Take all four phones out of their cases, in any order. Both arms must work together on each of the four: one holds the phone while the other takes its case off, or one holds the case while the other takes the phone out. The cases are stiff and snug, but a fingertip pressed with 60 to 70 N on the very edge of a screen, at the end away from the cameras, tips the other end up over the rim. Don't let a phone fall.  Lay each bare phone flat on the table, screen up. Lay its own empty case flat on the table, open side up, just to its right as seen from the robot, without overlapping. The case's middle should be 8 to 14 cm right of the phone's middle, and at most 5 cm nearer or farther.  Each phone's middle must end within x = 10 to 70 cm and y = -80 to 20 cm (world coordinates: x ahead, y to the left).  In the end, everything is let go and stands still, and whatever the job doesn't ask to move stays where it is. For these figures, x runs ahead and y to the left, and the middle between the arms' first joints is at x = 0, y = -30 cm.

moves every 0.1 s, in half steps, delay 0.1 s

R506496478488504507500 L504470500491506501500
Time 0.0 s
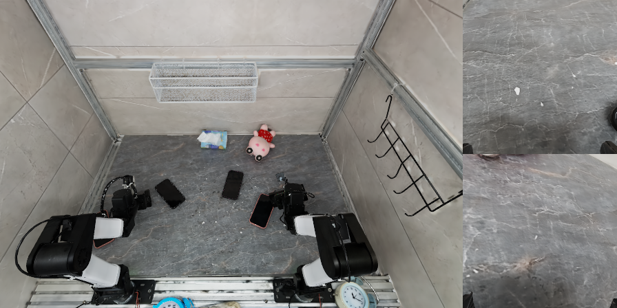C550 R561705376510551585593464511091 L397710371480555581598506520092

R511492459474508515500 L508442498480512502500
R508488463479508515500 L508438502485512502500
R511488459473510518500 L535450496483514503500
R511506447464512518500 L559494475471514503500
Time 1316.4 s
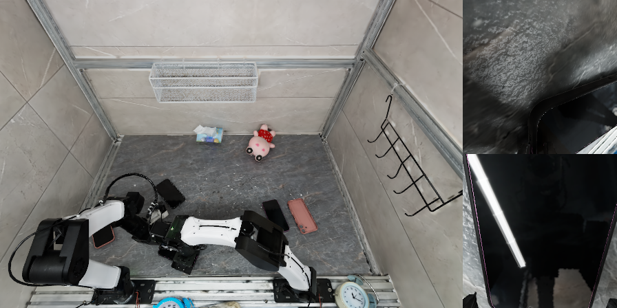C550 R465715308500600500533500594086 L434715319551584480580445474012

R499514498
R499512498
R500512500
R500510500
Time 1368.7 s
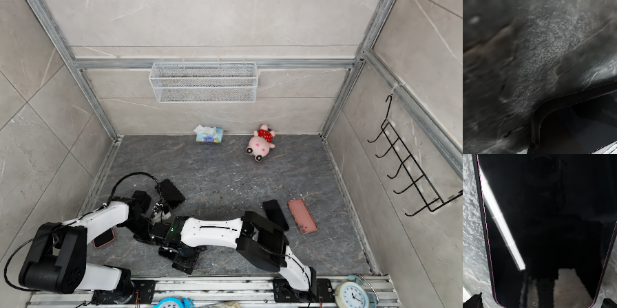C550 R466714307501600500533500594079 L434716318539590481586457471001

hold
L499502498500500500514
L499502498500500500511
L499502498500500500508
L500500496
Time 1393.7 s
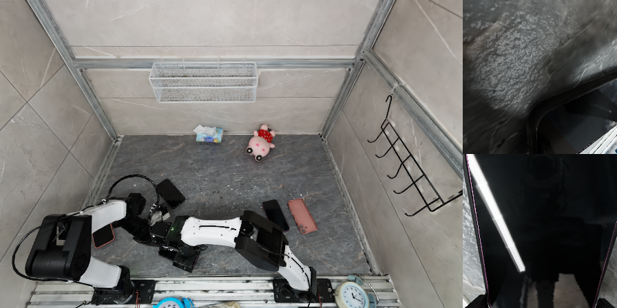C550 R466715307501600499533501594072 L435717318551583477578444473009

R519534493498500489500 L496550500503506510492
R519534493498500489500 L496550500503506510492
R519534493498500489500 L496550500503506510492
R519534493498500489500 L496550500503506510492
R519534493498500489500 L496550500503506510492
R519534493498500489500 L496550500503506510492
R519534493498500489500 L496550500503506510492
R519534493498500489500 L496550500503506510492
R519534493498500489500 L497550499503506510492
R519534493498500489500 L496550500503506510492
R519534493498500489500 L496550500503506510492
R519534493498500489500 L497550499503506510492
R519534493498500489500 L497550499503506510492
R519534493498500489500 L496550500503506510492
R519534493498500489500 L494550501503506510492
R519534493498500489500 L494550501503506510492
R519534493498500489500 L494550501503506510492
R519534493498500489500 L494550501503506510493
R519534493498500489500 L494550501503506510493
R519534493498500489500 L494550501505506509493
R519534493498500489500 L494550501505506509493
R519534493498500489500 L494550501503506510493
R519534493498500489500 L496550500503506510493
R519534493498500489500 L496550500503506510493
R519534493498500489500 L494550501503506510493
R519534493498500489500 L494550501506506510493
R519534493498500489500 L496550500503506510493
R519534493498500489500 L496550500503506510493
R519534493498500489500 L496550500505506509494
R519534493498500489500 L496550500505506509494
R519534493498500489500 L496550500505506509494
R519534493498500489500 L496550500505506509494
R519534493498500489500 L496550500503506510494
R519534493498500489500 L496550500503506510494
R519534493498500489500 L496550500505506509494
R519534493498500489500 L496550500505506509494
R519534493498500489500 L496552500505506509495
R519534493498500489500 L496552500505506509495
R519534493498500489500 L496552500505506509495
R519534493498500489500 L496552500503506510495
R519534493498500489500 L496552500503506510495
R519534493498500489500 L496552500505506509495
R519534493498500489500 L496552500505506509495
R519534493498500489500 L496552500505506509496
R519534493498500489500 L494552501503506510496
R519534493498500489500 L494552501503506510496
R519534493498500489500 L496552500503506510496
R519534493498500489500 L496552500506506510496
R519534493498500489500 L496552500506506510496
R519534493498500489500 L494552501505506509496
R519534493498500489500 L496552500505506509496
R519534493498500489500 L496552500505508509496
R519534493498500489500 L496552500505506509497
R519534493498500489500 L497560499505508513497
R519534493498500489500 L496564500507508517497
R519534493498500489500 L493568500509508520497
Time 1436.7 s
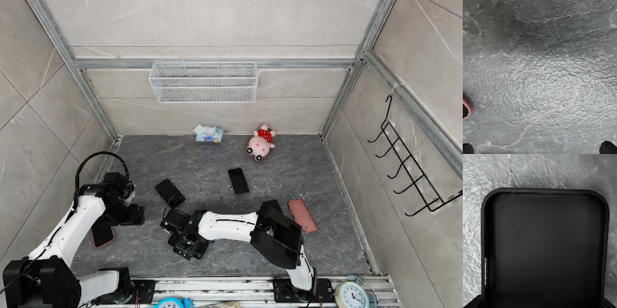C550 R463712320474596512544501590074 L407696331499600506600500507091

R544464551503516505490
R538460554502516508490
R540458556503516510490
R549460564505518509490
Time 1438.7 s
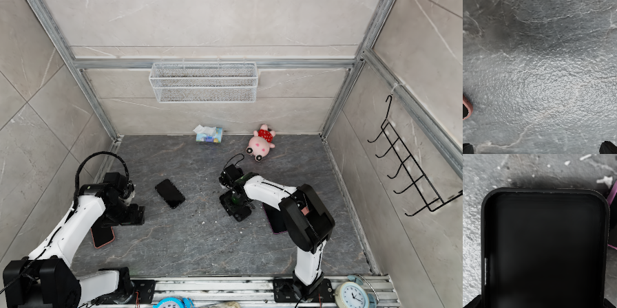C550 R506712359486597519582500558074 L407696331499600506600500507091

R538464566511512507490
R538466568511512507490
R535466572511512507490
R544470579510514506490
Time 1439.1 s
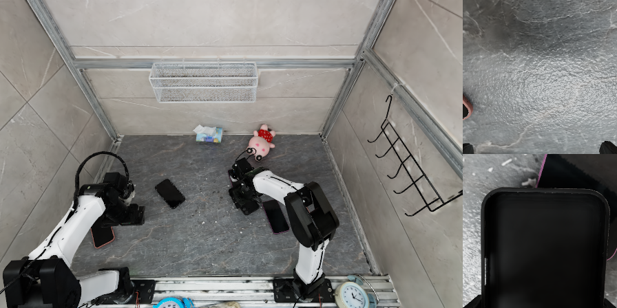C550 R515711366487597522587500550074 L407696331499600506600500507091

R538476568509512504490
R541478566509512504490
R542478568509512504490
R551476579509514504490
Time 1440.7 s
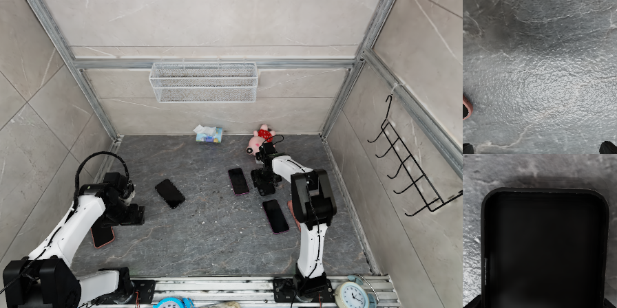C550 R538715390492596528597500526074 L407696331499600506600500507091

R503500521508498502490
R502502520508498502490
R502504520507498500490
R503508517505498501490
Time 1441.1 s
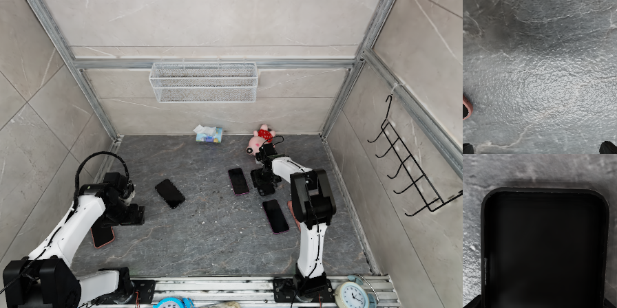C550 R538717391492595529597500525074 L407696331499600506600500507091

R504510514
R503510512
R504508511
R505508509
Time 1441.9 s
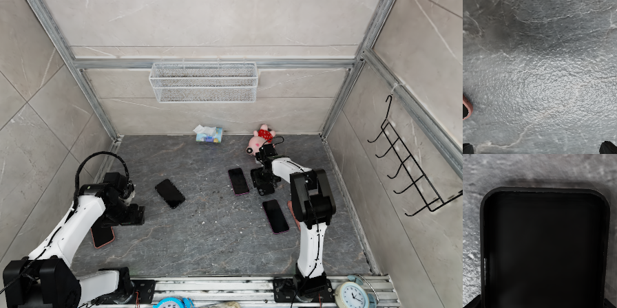C550 R538717392491595531597501526074 L407696331499600506600500507091

R504506507
R506506506
R504506507500500500514 L519502521504488502500
R505506504500500500514 L540504544509474507500
R505506504500500500511 L537502543509476507500
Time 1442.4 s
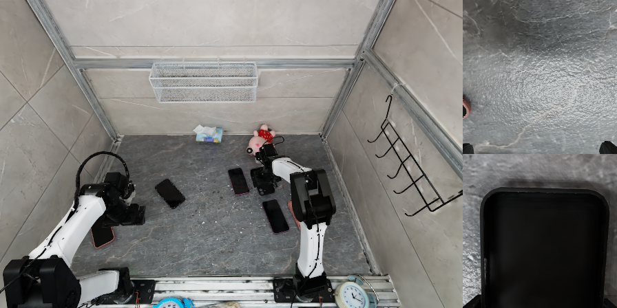C550 R538717393491594532597501526080 L409696332499600505600501509091

R500500500500500500500 L500500500500500500500
L500500500500500500500
L500500496
L511502496
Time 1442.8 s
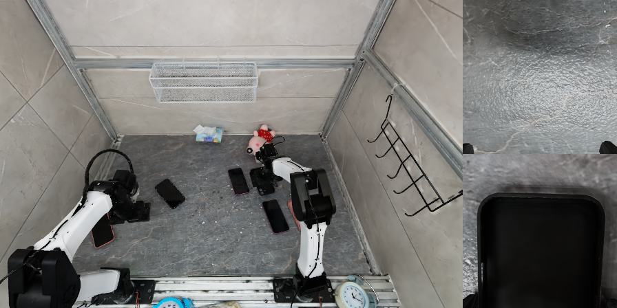C550 R538717394491594532597501526086 L412697334498600506599502512091

L505502497
L501502497
L501502497
R502470496 L520504518505486504500
R505440493 L540504541510472508500
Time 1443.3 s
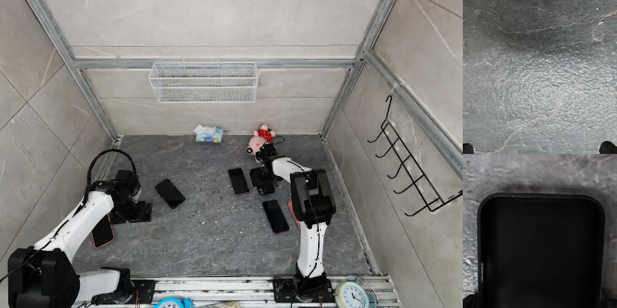C550 R538717394491594532597501526086 L413697334498600506599502511091

R505436493 L538504545512472509500
R516428472498506501505 L534498559518464510500
R526420453499512503505 L530494563522458510500
R529416446499514503500 L527492563522458510500
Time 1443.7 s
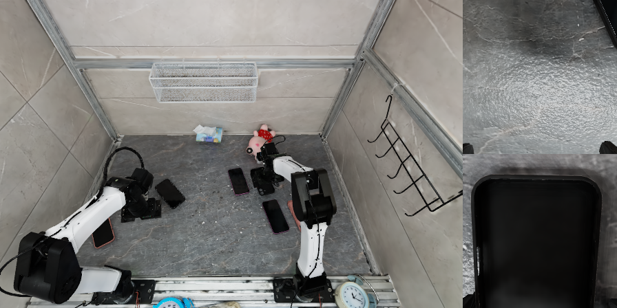C550 R540716391492596527597501525089 L420699339493599507598505521091

R533420434499516503500 L531494561524460509500
R538434429498518504500 L527494558524460509500
R541446416495520503500 L530494559524460509500
R532452435497516502500 L522494550518468508500
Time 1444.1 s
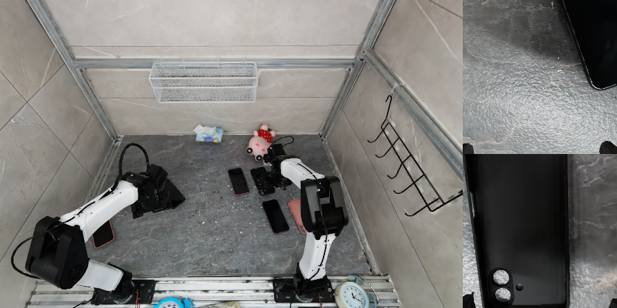C550 R546710381494597525598502519090 L427699346487598513593507537091

R530450436499516503500 L519494549520468507500
R531452433498516501500 L522494550521468508500
R540452418494520501500 L530494555524466509500
R531454438497516502500 L523494547520472507500
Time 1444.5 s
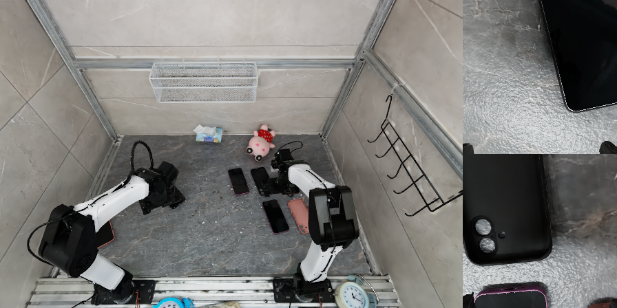C550 R552707369495598520599503510090 L433700353481596519586507551091

R532456435498516501500 L520494546522470506500
R533460425496516500500 L519492549523470507500
R539460412493520500500 L528494556524468509500
R531460433496516500500 L524494544520474507500
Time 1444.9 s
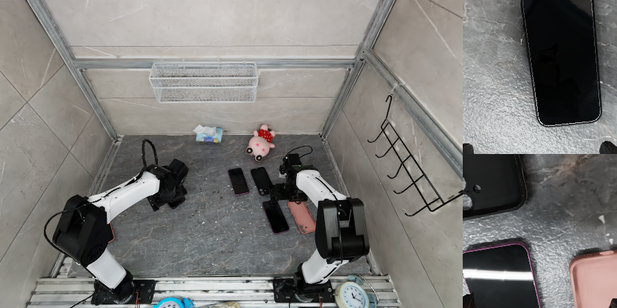C550 R558704359497599516600503503090 L438700360477594523579504562091

R531462431496516500500 L507494528515480505500
R533466423495516499500 L492492514510488506500
R538468411492518498500 L490492511507492505500
R529466427495516499500 L492492510506496506500
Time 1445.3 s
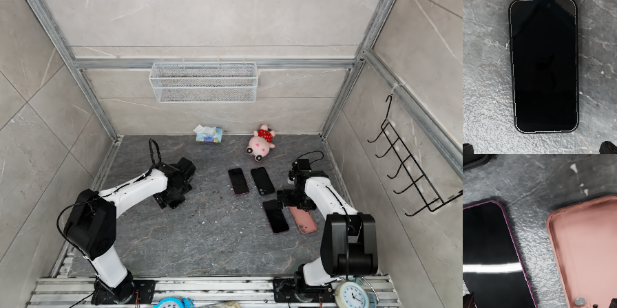C550 R563702351498599514600503496090 L440700362475593526574502567091

R525470436495512499500 L492492510506496506500
R521476441495512499500 L493494509505498504500
R521478441495510499500 L496498505
R516476449496508498500
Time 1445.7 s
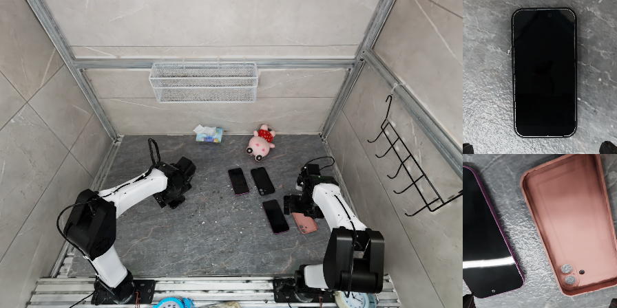C550 R568700342499599510599503488090 L439699363472592528573501568091

R513476455498506497500
R512480461
R511482463498504497500
R510482466
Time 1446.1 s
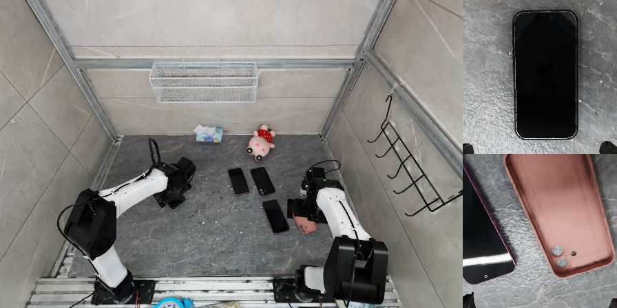C550 R569698339499600509599502485090 L439700363472592528573502568091

R509482467
R510482466498502497500
R508482470
R505484476
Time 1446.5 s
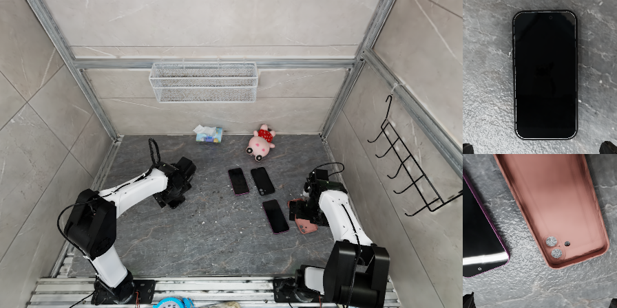C550 R571698336499600508598502483090 L439700363472592528573502568091

R501484481
R502484483
R502484483
R500484484
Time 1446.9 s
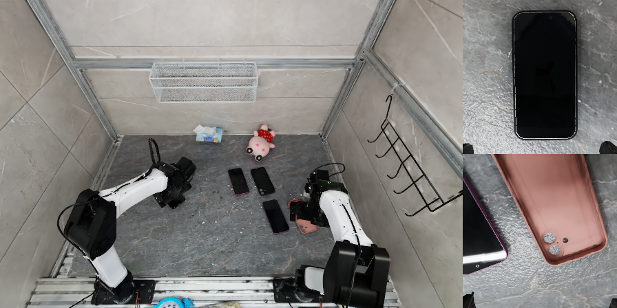C550 R571698335500600507598502483090 L439700363472592528573502568091

R501486486
R499494491
R500498496
hold
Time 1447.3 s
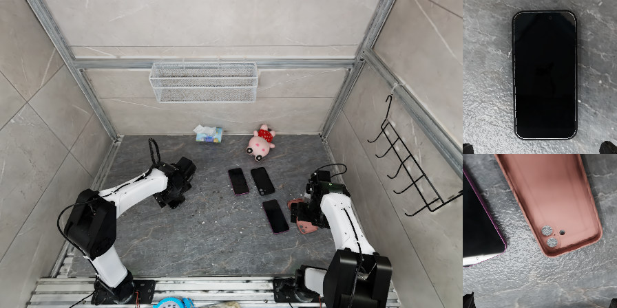C550 R571696333501600508598501483090 L439700363472592528573502568091

hold
hold
hold
L490524515
L483544531
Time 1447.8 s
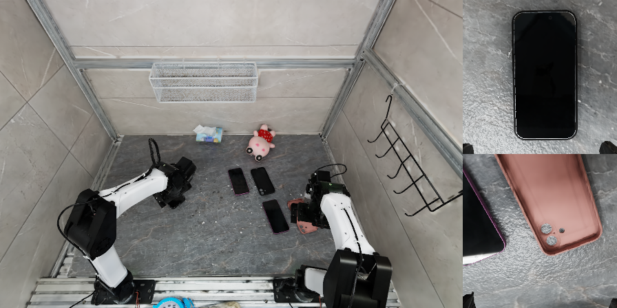C550 R571696333501600507598500483090 L439700364472592528573501568091

L481552534
L478558529
L482552520
L486548515
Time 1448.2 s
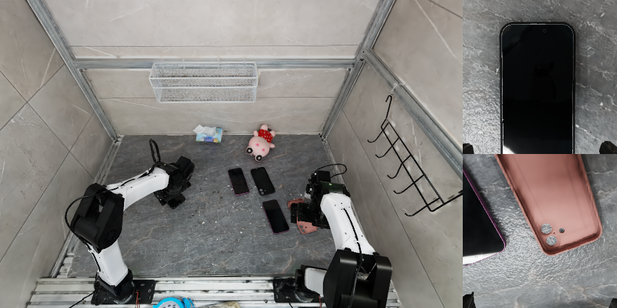C550 R571696333501600507598500483090 L437706369471592528572501569091

L488540512
L490536506
L491532501
L492532498
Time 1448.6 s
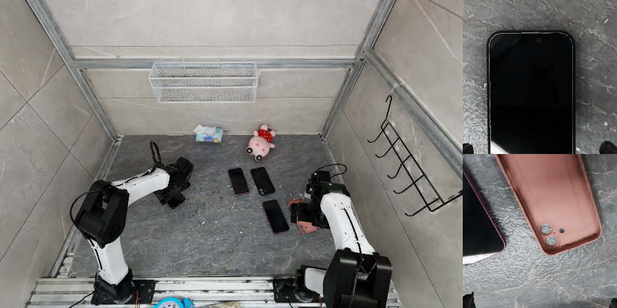C550 R571696333501600507598500483090 L435711373472591529572500569091

L491532496
L489532497
L488532495
L490530494
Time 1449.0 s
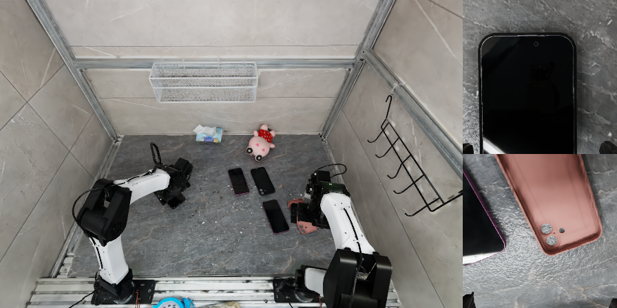C550 R571696333501600507598500483090 L435713374472591530573500569091

L492524491
L496518489
L496516489
L496514489
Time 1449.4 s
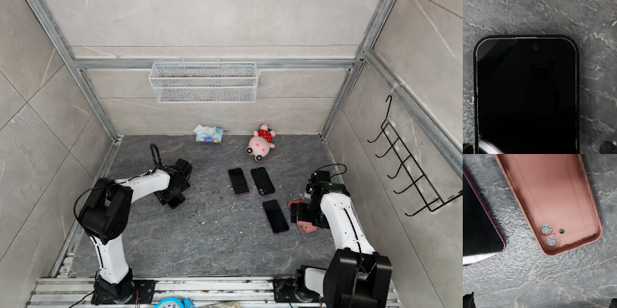C550 R571696333501600507598500483090 L434715374472591530573500569091

L495516487
L496512489
L496508493
L499504498
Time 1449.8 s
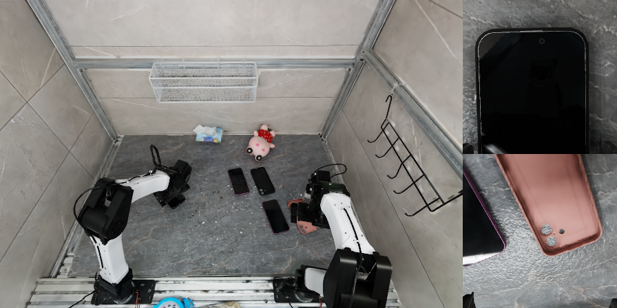C550 R572696333501600508598500483090 L434716373472592528573501568091

hold
L499502498500500500464
L499500498500500500464
L499500498500500500481
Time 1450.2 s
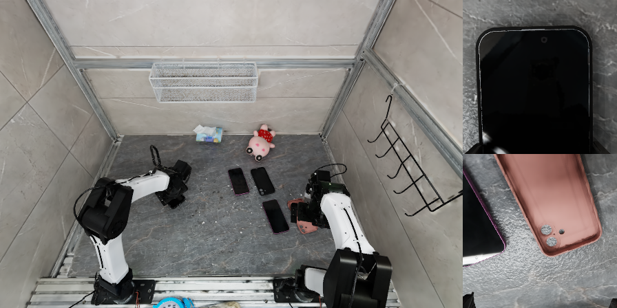C550 R572696333501600508598500483090 L434717373472592528573501568074

L500500500502500499482
L500500500500500500482
L500500500500500500482
L501472495498506501490
L503444489496512500490
L507432480491522501490
L511420475488530500490
L515428478490538499490
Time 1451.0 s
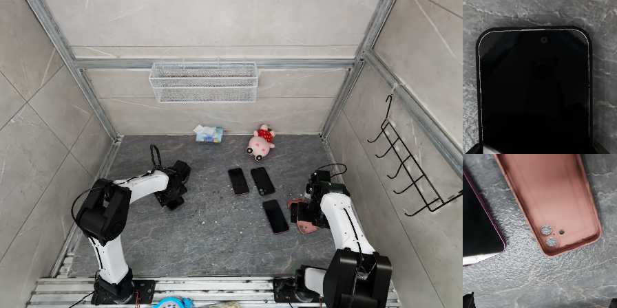C550 R572696333501600508598500483090 L433715369473593524577506563074

L520438479490544499490
L521452476489550497490
L521464469487552498490
L518470464487554498490
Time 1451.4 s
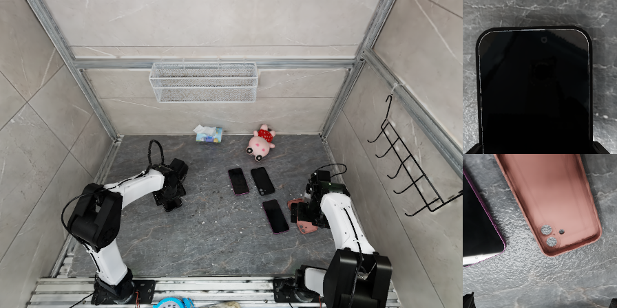C550 R572696333501600508598500483090 L435710365479596520589510544074

L519474461487556498490
L522472462488556495490
L524472463488558495490
L524472463490558494490
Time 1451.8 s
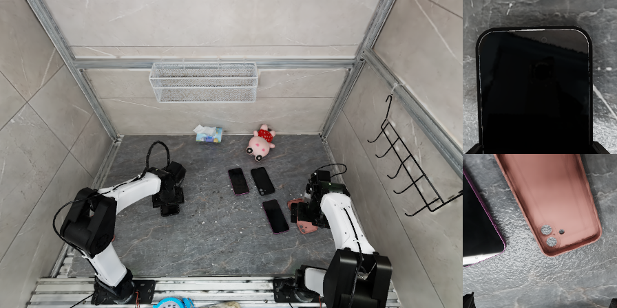C550 R572696333501600508598500483090 L435710359484598516597512522074

L524474463491558493490
L523474461491558493490
L524474463493558492490
L527476463494560490490
